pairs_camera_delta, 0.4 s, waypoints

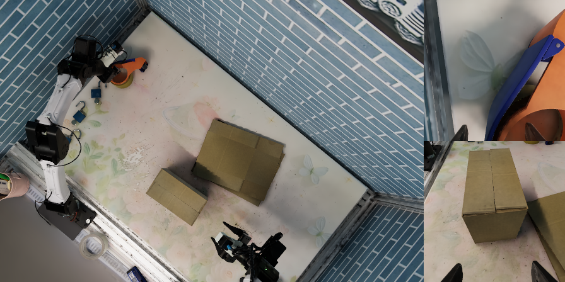R 28 307 1168, -68 -49 54, 61 -79 6, 59. L -377 -284 1334, 31 -23 92, 69 73 -5, 51. Camera 1355, 0 -8 -100

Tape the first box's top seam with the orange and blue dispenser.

R: position x=+0 y=+0 z=+0 rotation rx=+0.1 ry=-0.1 rz=+0.0 grip=+1 | L: position x=-1 y=+4 z=-37 rotation rx=-1.4 ry=-0.6 rz=+0.3 grip=-51
